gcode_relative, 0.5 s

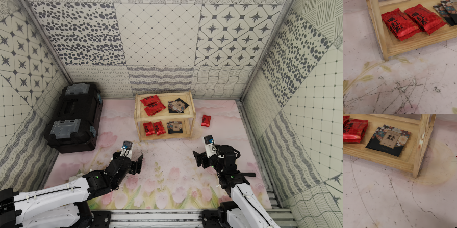R 277 -217 129, 78 37 -50, 42 -91 -1, 86. L 248 118 128, 83 -22 -51, -26 -96 -1, 86. Camera -104 -49 882, 63 -2 -78, -1 -100 2

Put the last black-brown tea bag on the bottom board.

M2
